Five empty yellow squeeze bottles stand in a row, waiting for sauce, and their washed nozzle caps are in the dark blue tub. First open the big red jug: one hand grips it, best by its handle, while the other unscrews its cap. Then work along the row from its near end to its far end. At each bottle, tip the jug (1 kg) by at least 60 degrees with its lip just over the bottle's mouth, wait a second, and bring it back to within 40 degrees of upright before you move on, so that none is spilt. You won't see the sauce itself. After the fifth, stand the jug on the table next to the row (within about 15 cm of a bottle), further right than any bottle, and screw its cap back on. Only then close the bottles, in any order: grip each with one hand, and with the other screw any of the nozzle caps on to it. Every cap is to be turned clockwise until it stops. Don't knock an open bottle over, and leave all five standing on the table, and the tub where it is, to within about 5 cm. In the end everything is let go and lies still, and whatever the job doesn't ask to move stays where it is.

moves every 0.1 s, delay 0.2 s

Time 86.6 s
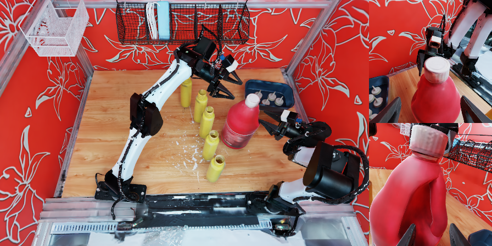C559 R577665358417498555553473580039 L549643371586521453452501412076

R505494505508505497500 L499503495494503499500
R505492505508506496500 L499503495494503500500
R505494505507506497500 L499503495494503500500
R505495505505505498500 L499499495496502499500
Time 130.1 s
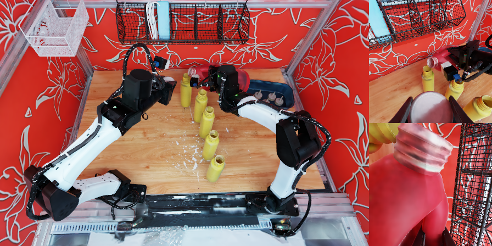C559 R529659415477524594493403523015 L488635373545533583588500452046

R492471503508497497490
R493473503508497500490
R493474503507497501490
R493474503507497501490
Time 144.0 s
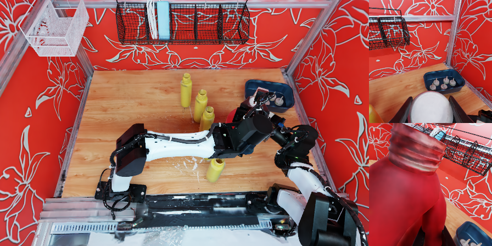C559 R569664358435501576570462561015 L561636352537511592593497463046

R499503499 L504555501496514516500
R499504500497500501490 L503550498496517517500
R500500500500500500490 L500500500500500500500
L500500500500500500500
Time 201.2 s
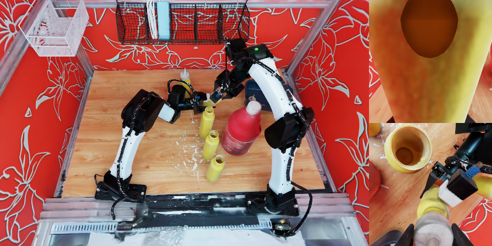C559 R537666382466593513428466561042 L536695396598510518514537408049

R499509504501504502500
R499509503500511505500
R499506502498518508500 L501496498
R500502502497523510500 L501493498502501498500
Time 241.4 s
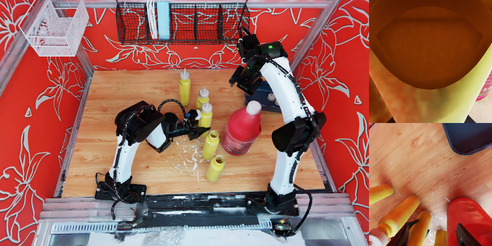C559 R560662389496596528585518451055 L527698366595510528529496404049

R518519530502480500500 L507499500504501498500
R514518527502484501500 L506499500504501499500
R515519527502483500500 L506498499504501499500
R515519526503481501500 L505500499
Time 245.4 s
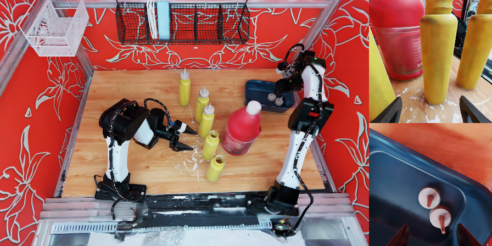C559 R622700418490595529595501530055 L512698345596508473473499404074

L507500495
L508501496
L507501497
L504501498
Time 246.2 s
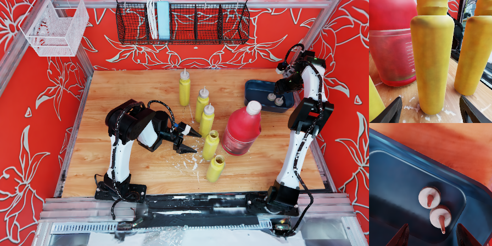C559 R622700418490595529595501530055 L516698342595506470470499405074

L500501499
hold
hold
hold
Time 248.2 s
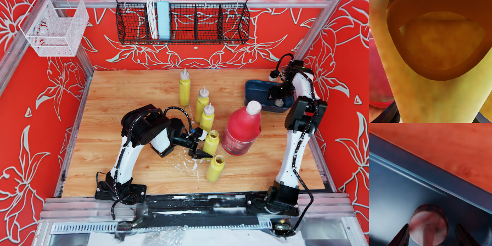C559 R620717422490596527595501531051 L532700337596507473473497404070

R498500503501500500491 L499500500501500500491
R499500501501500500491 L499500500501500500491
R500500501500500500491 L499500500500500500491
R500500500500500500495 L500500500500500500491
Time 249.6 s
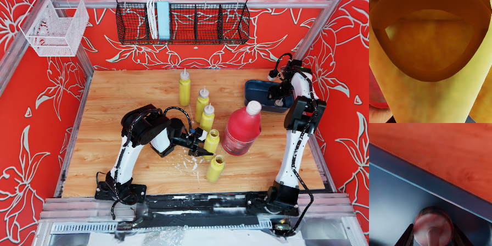C559 R619716422491596528595500531042 L532700338596507473473498404049

R485446488503485498500
R485448489504484498500
R477440490507481498500
R471437489508479497500
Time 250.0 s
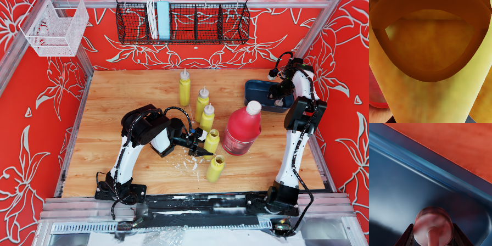C559 R617712419489596524593501538042 L532700338596507473473498404049

R473445488507480498500
R469448487506479498500
R468452485506479498500
R470457483504480498500
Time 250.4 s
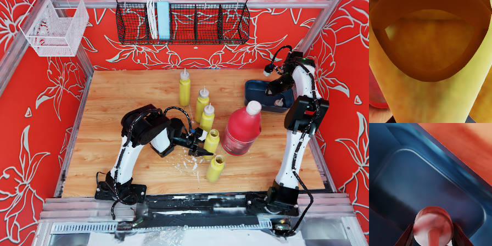C559 R610701418487595527586497551042 L532700338596507473473498404049

R467455481505480498500
R465452482506479498500
R467453480506480498500
R465452480507480498500 L500499500499500501500
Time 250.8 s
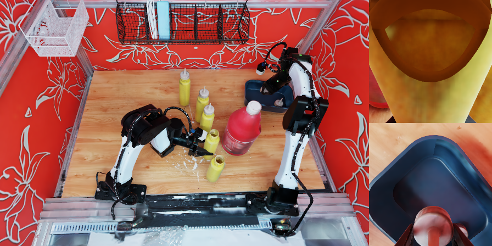C559 R599694414483595525573495568042 L532700338596507473473498404049

R465453477506479498500 L499498500
R467456477506480498500 L499497500498500502500
R467457476506480498500 L498493499498501503500
R466458474506480499500 L497489498498501504500
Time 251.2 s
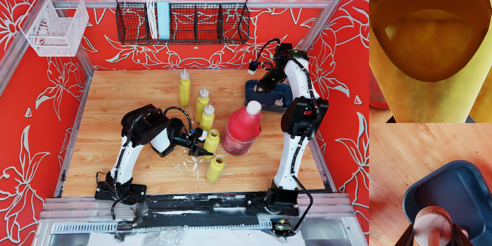C559 R588685410480595525559491580042 L532700338596508473473498404049

R469459475506481499500 L496487497499501504500
R467458474506480499500 L492487496502502505500
R466458473506479499500 L488490496504503507500
R468461472506480499500 L486494496505503508500
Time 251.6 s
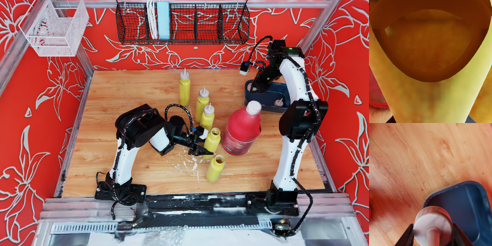C559 R579679405478594525546487588042 L532697337595511472473495404049

R468460471507480499500 L483499498506503508500
R468458470508480499500 L482504499507503508500
R470460471507481499500 L483505500507502508500
R469462470507481499500 L482504500509502508500
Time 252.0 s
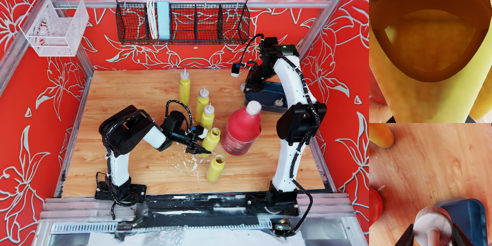C559 R566672399475594524526483595042 L528695337594521473472499404049

R468463469507480499500 L482504502511503508500
R471463471507482500500 L483504504511502508500
R471461468508481500500 L487499506509501505500
R471460467509480500500 L491494507508500503500
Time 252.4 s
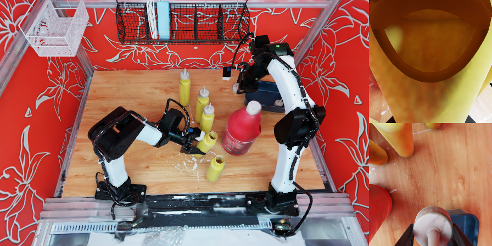C559 R555667392472593522507479598042 L523697338591532473470504405049

R473460469509481500500 L495489508507499500500
R473461466509481500500 L498488508505499499500
R474463464509480500500 L499489505504500498500
R479466466508482500500 L500490504503500498500
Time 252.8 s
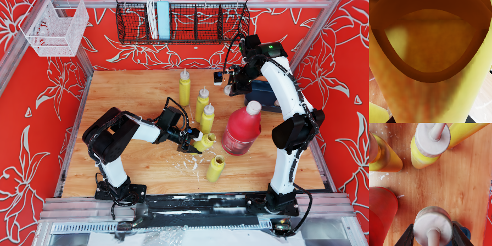C559 R545662385469593521489475596042 L520698339590537475470508405049

R480467463508481500500 L500489504502500498500
R481471460507479500500 L501489504502500497500
R486474464506482500500 L501488504502500497500
R488478459505480500500 L501489503502500497500
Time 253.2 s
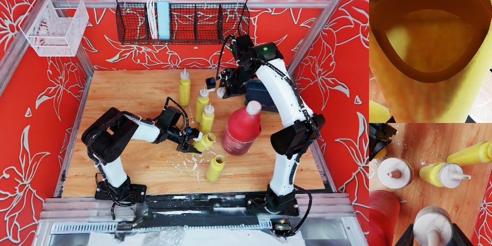C559 R536657376466592520472470591042 L520698339589538475470508405049

R489480454505478500500 L501492502
R494483461504482500500 L501496500
R495484458504479501500
R498487455504477500500
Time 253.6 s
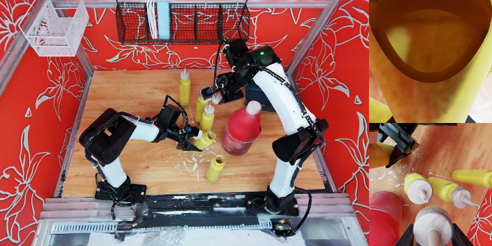C559 R531655366465592515454469583042 L520696340590536477471511405049

R501493448503474499500 L500499499500501499506
R502493447503473500500
R504491460503479502500
R507492467503481502500
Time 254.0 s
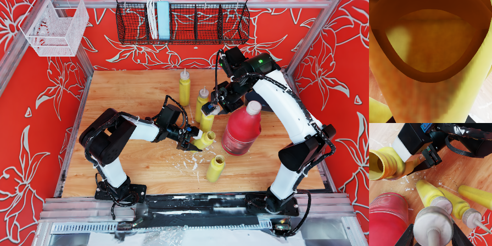C559 R530656353465593507436471571042 L520695340590536476471511405049

R507494470502483502500
R507496469502483501500
R507493471502485502500
R506491476502488502500
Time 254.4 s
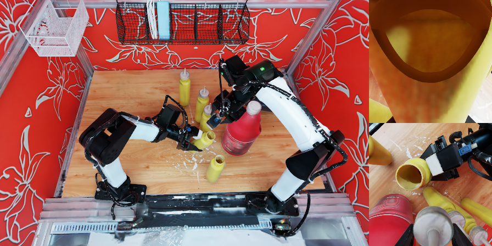C559 R531658345465594501426472561042 L520695340590536476470511405049

R507490479502490502500
R507492480502491502500
R508493479501491502500
R508492480501492502500
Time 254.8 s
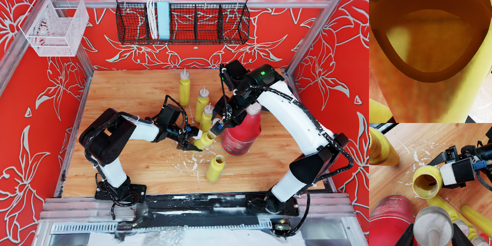C559 R532659342465594499421471554042 L520695340590535476470511405049

R507491481501492502500
R507491481501492502500
R506491482501493502500
R506490484501495502500
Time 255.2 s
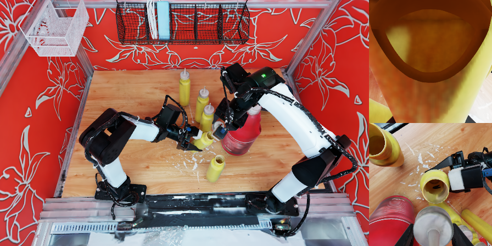C559 R533660339465594497418471549042 L520695340590535476470511405049

R506490486500496502500
R506490487500497502500
R506490487500497502500
R506490487
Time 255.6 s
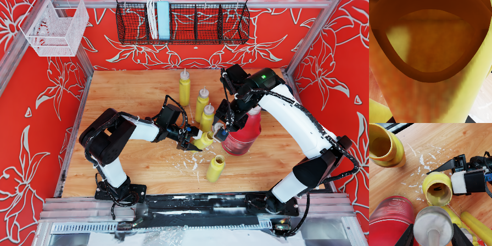C559 R533660339465594496417471547042 L520695340590535476470511405049

R506491489
R504495492
R502499496
hold
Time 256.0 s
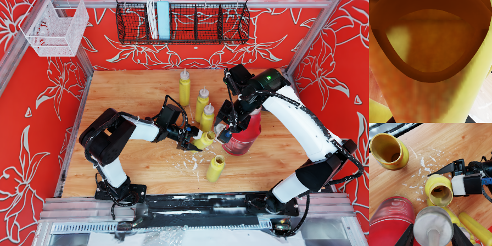C559 R534657336463593496416469545042 L520695340590535476470511405049

hold
R500501502
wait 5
R490502498501495497508
R481503495501490495500
R478505495502488494500
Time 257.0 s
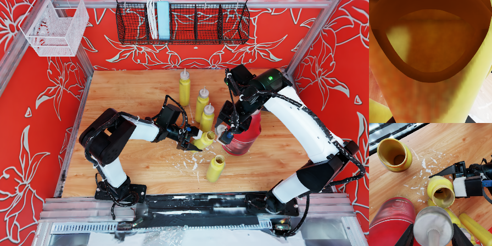C559 R534657335464593495416470545042 L520695340590535476470511405049

R481506498503489495500
R492506502503494496500
R497505504504497497500
R498505506504499498500
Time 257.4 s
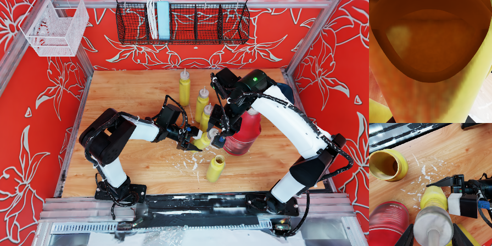C559 R527659332468594490410473535042 L520695340590535476470511405049

R498508506504499498500
R497512507503499499500
R496514508503500499500
R495514509504500499500
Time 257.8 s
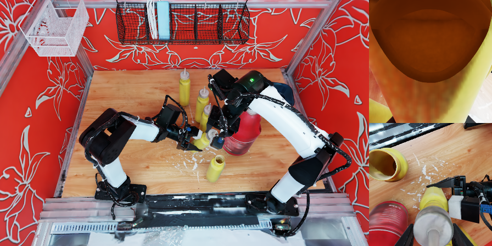C559 R527661332469595490409474534042 L520695340590535476470511405049

R496514507503500499500
R496512506
R496511506 L501498500
R496509505502502502500 L502496501
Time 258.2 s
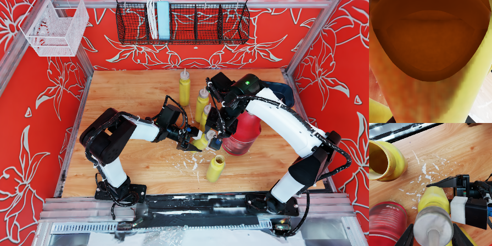C559 R526665334470595491409475533042 L520696340590536476470510405049

R497506505502505504500 L502494501
R497505504500513505500 L503493501
R497505504497521506500 L503493500
R497505503495526506500 L502493500
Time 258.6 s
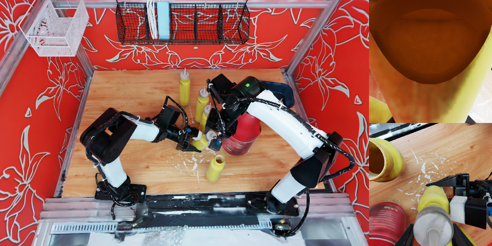C559 R526666334467594493411471535042 L520697340590538476471510405049

R498505503494528506500 L502494500
R498505503493529506500 L502494499
R498504502492530506500 L501495499
R498504502491530506500 L501496499
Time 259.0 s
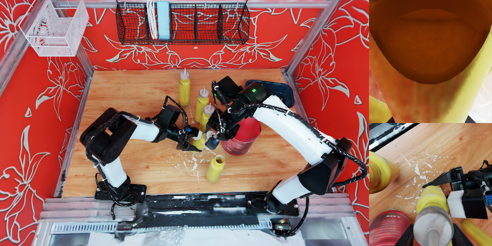C559 R526667334460592498424468556042 L520697341590537477471511405049

R499504501491531506500 L500496499
R499504501491531506500 L500497499
R499504501491531506500 L500498500
R499504501491531506500 L500498500
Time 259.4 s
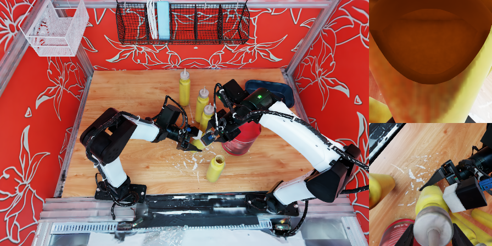C559 R526667334455589503441468574042 L520696340590536476471511405049

R499504501491531505500 L500498500
R499505501491531505500
R499505501491531505500
R500506500492531504500
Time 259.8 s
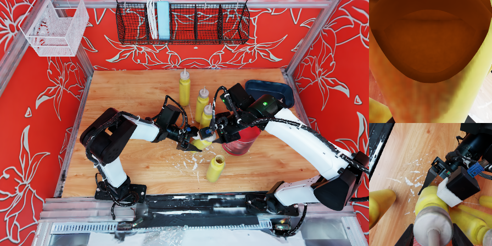C559 R525666334450586510470472591042 L520696340590536476470510405049

R500506501492531504500
R500506501492532504500
R500507501491532504500
R501507501491532505500
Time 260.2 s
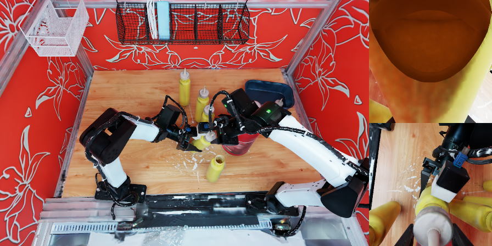C559 R525666334449584518497478597042 L520696340590535475470511405049

R501507502491532505500
R501507502492532505500
R500507502492532505500
R501506501492532505500
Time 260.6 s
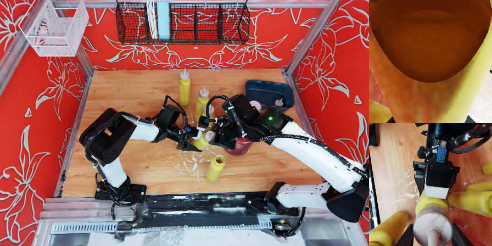C559 R525666334449583524522485596042 L520696340590536475470511405049

R501506501491532505500
R501505501491532505500
R501505501491533505500
R502505501493526504500
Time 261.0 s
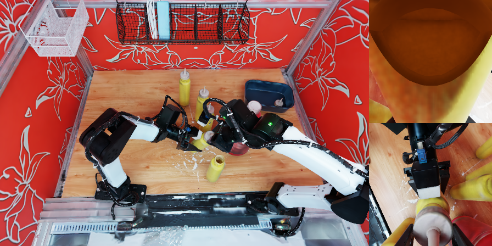C559 R525666334453582532547493588042 L520695340590535475470511405049

R502505502495518503500
R503505502497512502500
R502505502498509501500
R502505502498507500500
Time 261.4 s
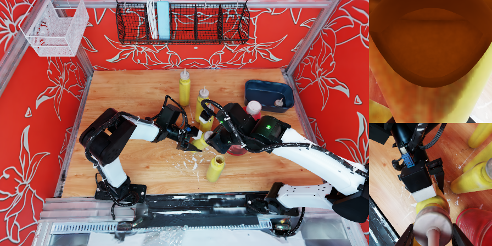C559 R525666334456582537563499577042 L520695340590535475470511405049

R502505501498506500500
R502505501498505500500
R501505501499504499500
R501504501
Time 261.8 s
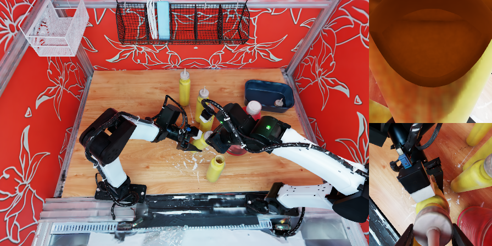C559 R525666334457582537566500575042 L520695340590536475470511405049

R501504501
R501503501
R501503501
R501502500
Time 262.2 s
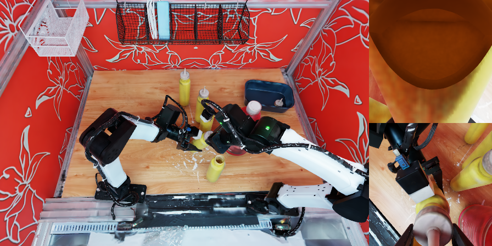C559 R525666334458582538568501573042 L520696340590536476471511405049

R501502500
R501502500
R501502500
R501502500
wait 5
R500501499498507501500
R500501499496514503500
R500500499494522504500
R501499499492526506500
R500498499492528507500
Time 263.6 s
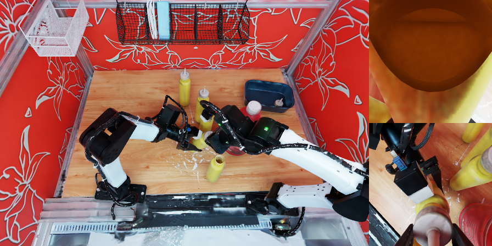C559 R525667335461582541574502567042 L520696340590537477471511405049

R500497499492530509500
R499496499492531509500
R499495499492531510500
R499494500492532510500
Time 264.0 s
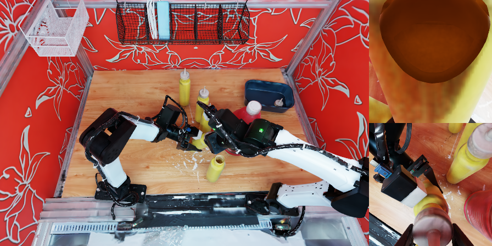C559 R525667334468584544586507550043 L520696340590536476470511405049

R499494501492532511500
R499493502493532511500
R498493502494531511500
R498492502494532511500
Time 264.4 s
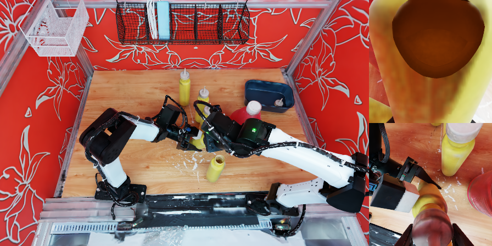C559 R525668334477586546597515520043 L520696340590536476470512405049

R498492502494532511500
R498492503495533511500 L500502501
R499493503495534511500 L500502501
R499492504495534511500 L500503501
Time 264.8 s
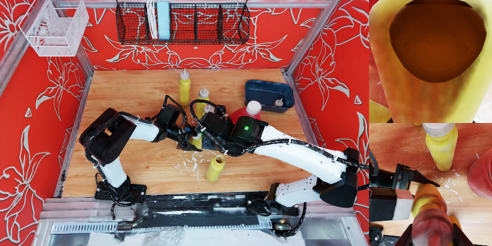C559 R525668334483588545598520498043 L520695340590535475469512406049

R500492504495534511500 L499503502
R500492504495534511500 L499503502
R501492503496534511500 L499503501
R502491503496533510500 L500503501
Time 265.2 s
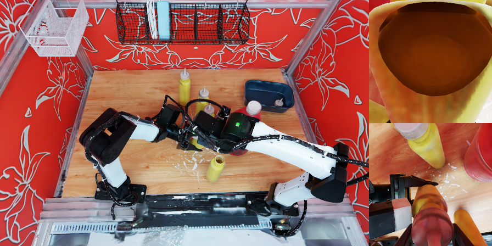C559 R524668334491590543590525466043 L520695340591534475470511405049

R502491502496532509500 L499503501
R502491502495531509500 L499503501
R502490501495530509500 L499504500
R502490500495525507500 L499504499
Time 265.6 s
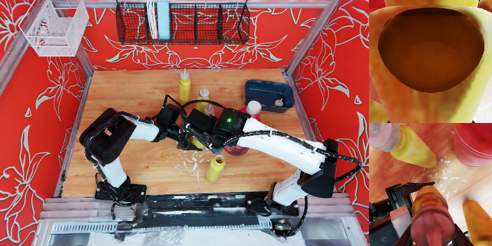C559 R524668335498592540575528440042 L520695340591535476470511405048

R503489500494520506500 L499503499
R504488500496512505500 L498503499
R504488500497507504514 L498503499
R504488500499504503500 L499503498
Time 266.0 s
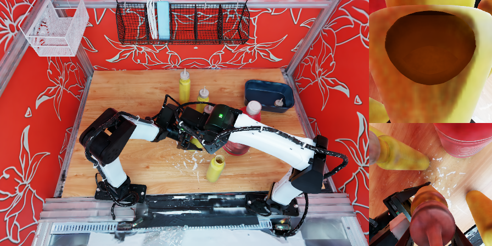C559 R524669335503593536561527426041 L520695341591535476471511405048

R502487502500503503494 L499502497
R499486503501502505508 L499502497
R500486503501501505513 L498502498
R500488502502501504511 L498502499
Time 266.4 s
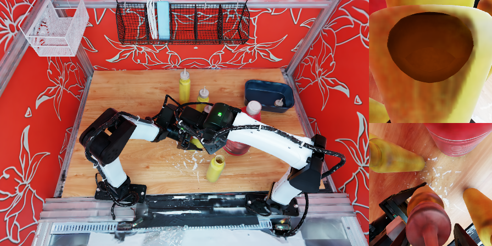C559 R525669334505594533558524422050 L521695340591535476470513405048

R496488502502500505500 L498502499
R497490501502500504500 L498502499
R498493501502500503500 L498502499
R501489499501499502495 L498502499
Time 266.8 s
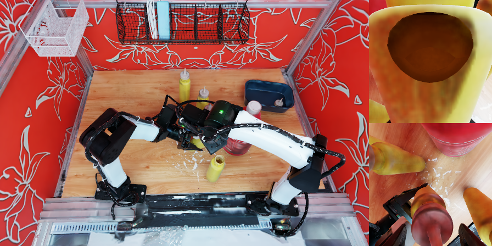C559 R525668334504594533557525422061 L521695340590535476470513405048

R503484497501498501495 L498502499
R511474502503495501495 L499502499
R519469506504493500500
R521472507504493499500
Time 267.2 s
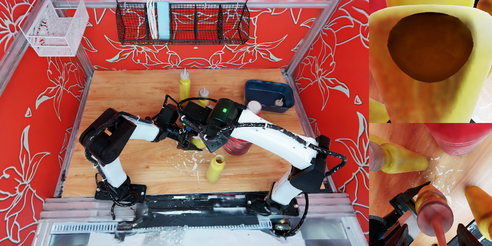C559 R525664335502594534556527422056 L520695340590536476470512405048

R521478518504493497500
R519485527504493495500
R519489536505493494500
R514495541503493493500 L504497499498500498500
